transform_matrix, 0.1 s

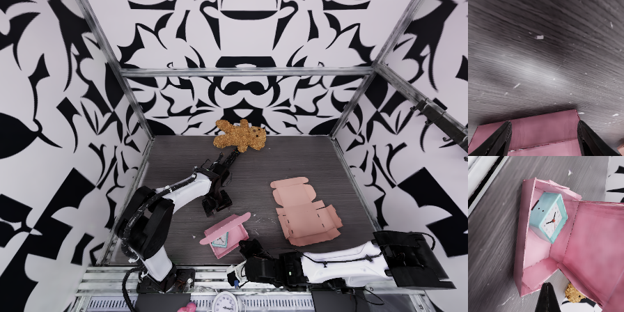R 107 30 80, 59 52 -62, 43 44 79, 0. L 245 116 49, -11 -19 -98, 42 -90 12, 68. Camera -48 65 802, 62 -1 -78, -1 -100 0
right matrix: -0.680 0.430 0.593 0.107 0.732 0.442 0.518 0.030 -0.039 0.787 -0.616 0.080; gripper: 0.000
left matrix: 0.900 0.420 -0.115 0.245 0.396 -0.899 -0.188 0.116 -0.182 0.124 -0.975 0.049; gripper: 0.068

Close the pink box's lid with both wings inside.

right matrix: -0.689 0.431 0.583 0.105 0.725 0.431 0.537 0.036 -0.020 0.792 -0.610 0.085
left matrix: 0.842 0.484 -0.240 0.225 0.466 -0.875 -0.129 0.127 -0.273 -0.004 -0.962 0.045; gripper: 0.070
